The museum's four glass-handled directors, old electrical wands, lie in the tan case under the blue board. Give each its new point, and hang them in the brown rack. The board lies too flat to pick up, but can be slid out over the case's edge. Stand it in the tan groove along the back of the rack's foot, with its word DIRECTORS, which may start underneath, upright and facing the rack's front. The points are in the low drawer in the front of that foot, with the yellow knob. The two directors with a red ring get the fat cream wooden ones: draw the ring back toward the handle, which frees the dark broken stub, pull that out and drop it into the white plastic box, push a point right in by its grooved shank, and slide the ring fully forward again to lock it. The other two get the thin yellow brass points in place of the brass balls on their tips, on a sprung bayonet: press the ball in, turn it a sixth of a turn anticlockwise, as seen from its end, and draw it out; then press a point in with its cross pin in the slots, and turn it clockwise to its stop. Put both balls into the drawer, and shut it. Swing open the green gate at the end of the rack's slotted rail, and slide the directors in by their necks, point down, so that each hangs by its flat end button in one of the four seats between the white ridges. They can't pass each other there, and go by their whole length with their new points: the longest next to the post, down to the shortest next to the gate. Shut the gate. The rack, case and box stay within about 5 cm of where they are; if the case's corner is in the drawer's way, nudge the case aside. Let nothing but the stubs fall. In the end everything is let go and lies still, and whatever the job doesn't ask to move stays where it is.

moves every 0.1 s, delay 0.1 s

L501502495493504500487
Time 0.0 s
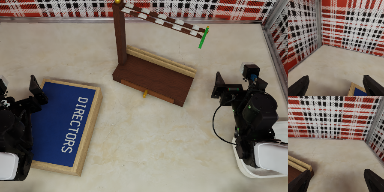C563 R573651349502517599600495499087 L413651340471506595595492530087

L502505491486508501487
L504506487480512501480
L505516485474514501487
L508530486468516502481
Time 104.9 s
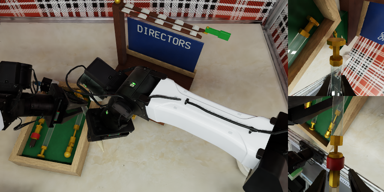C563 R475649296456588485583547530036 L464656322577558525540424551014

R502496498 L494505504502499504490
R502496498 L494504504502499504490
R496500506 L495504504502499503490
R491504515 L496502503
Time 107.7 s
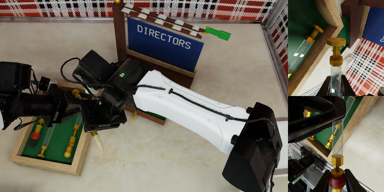C563 R470653303454588485583548528024 L462658324575561527543424549014

R518486471 L501497500
R516487474 L501497500
R514489478 L501497500
R512491483 L500497500
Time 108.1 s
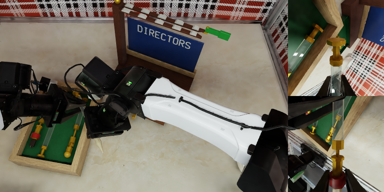C563 R472651298454588486583548528024 L462658323575560527543424549014

R511492484 L499498501
R511492484 L499498501
R511493484 L499498501
R511492484 L499498501
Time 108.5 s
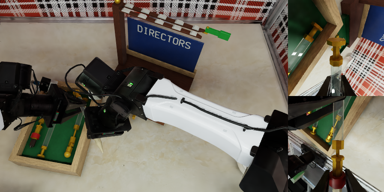C563 R473651298453587486583548528024 L463658323576560526543424549014

R510493486499498498500 L498499502
R506497493499498498500 L497500503
R503501499498497497500 L496501504501499503490
R502502499498497497519 L496502504502499503490
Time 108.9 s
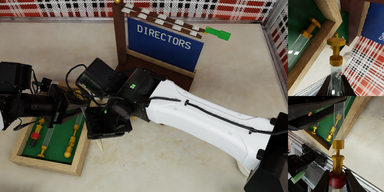C563 R473649297453587488583549527024 L463657322577559526541424550014

R502501498498497498519 L496502504502499503490
R501503500499498499512 L497501504502499503490
R497502503 L500500502
R495502505 L502498501
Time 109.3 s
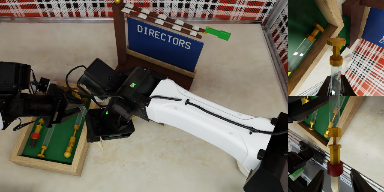C563 R475649296456589484584546527042 L462658323574561528542425551014

R495502505 L502498500
R495502505 L502498500
R495502505 L502498499
R499494507 L502499499
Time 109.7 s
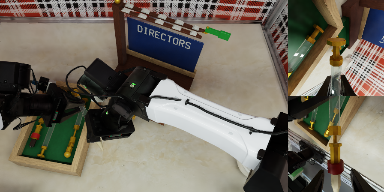C563 R475649295456589484584546528042 L462658324574561528543425550014

R504485509 L502499499
R509477509
R514476508
R514484505
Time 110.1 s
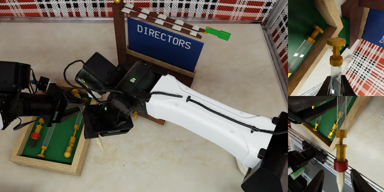C563 R474644298454588485582548530042 L462658324574561528543425550014

R511492501
R508496498
R506497499
R505496500
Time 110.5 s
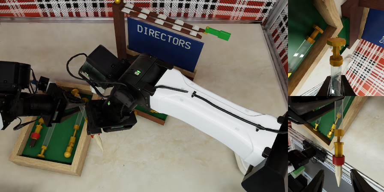C563 R476643298455588485583547529042 L462658324574561528543425550014

R504496500
R504495501
R503495501
R502495502
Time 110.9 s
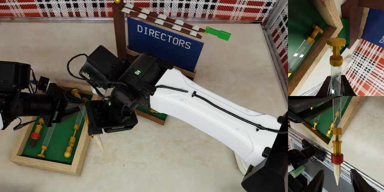C563 R477643298456588484584547529042 L462658324574561528543425550014

R501496500
R500496500
R500496500
R500497500
R500497500
R500497500
hold
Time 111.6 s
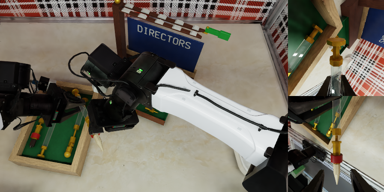C563 R477642298456588484584547529042 L462658324575561528543424550014

hold
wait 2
R512496501503501499500 L514498505503498503490
R525490502505503498500 L528495509507497506490
R536487502508504496500 L538494513510495509490
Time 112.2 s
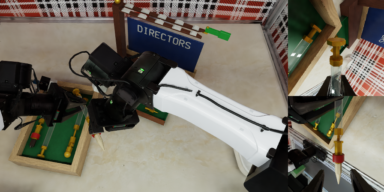C563 R479640298455588486583547529042 L466657324574561528544424548014

R532492502507503495500 L526496514509493508490
R535500502509504493500 L522497521510490509490
R540509502510505491500 L523496524512488510490
R548512502512507490500 L530494527514488512490
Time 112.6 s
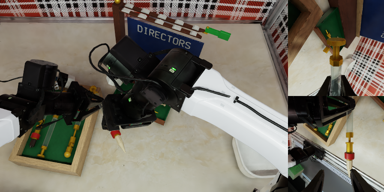C563 R490635298456590496585543530042 L478656325570564533549424542014

R536507506511506493500 L524494525512490509490
R535503508512506494500 L522493530513488509490
R536505509513506494500 L523494530514487510490
R544508508514507492500 L531493530516488512490
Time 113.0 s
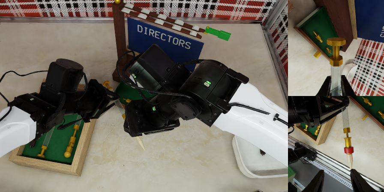C563 R502633298459591508588538530042 L488654329563566541555425537014

R535506507512505493500 L525492525514490509490
R534503509513505493500 L521491526515489508490
R537505509513506492500 L519490526516488509490
R545508508514507491500 L525489527518488510490
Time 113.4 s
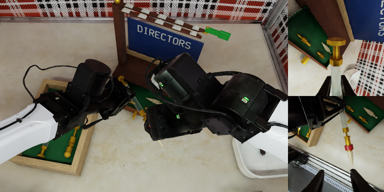C563 R514631298462590521590531530042 L498653331557566549560426530014

R536506508511506492500 L521489522516491507490
R536504508512506493500 L518488521517491506490
R538506508512507492500 L516488521517490507490
R546508507513508490500 L521485521520491508490
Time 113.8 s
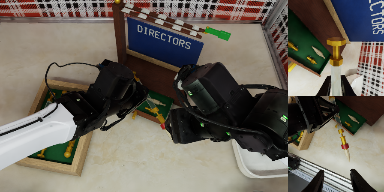C563 R524630299466588532592526528042 L506651333552564556564427524014

R535505507511506492500 L518486517517493506490
R536504508511506491500 L516485515518493506490
R539507508511506490500 L514484515520493506490
R546508507512507490500 L518482515522493507490
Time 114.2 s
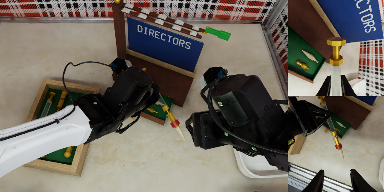C563 R537628300472584547595518525042 L514649334548559565568428515014

R536506506510506491500 L515484512519494506490
R536503506511505491500 L513482511519494505490
R538504507511506491500 L510480510521494505490
R545506508512507490500 L513479508522495505490
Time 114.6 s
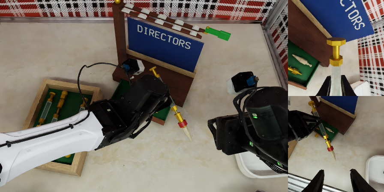C563 R550627299478578559597512521042 L521647333547553571572430504014

R533505508509505491500 L510482508519495504490
R531501508510504492500 L510482508519495504490
R533501510511504492500 L510480508520495504490
R541502509513505492500 L512479506522496504490
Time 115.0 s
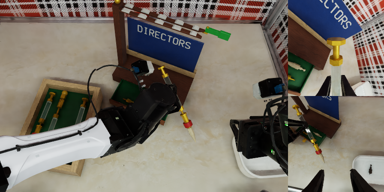C563 R561626300486572568599506514042 L525644332547545575574433494014

R528500507510501493500 L509481506519496503490
R509500508506496495500 L513478506522496505490
R495502510502492497500 L516476507525495507490
R494504510501495499500 L523474508528495510490
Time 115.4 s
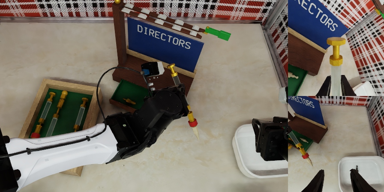C563 R571625300494565575600499509042 L531640330549534580577439479014

R497505509 L526470509529495511490
R498506508 L526466514530494512490
R498506508 L524464517530493512490
R499505507 L524465521529492514490
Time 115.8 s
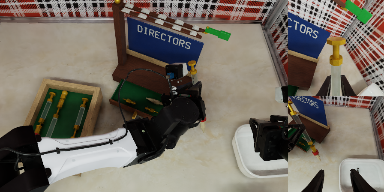C563 R571625300492565576599498511042 L541635331549522584581454464014

R500502505 L524468521528491515490
R501501504 L524470521527491517490
R501501502 L524472520526491517490
L522478521524491517490
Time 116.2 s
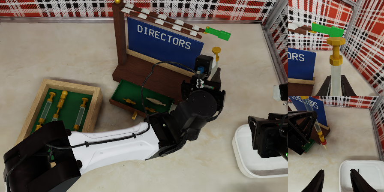C563 R571626302492565576599498511043 L552627337547507588587477456014

L520484521522491516490
L511502523516492511490
L503516526510492507490
L487520525506493504490
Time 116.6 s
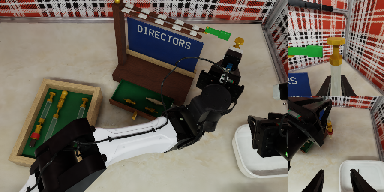C563 R571626302492565576599498511043 L561624342546496589589498454014

L476515526504493502490
L470506524503494499490
L476500517503495498490
L479492511503496497490
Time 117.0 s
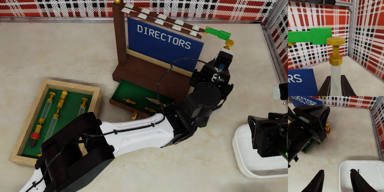C563 R571626302492565576599498511043 L557632348544499590590503457014

L481484508504497495490
L480483507504496495490
L478479510504495495490
L480475508504495494490
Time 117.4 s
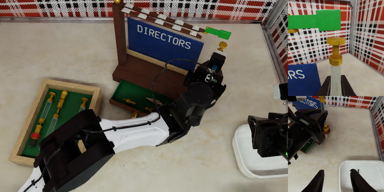C563 R571626302492565576599498511043 L554636350544500590590504456014

L483473506504495494490
L486473503504496494490
L487476502504496494490
L487478503504496495490
